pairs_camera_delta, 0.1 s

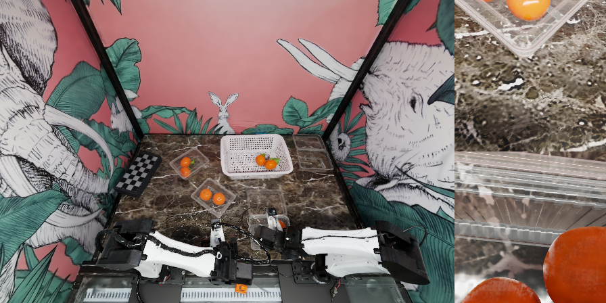R 181 352 813, -5 23 97, 99 -8 7, 73. L -27 332 741, 0 -11 99, 99 -12 -1, 79. Camera 882, 1 -64 -77

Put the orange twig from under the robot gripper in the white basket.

R: position x=+13 y=-17 z=-24 rotation rx=-0.5 ry=+2.7 rz=-2.3 grip=-5 | L: position x=+0 y=+0 z=+0 grip=+1
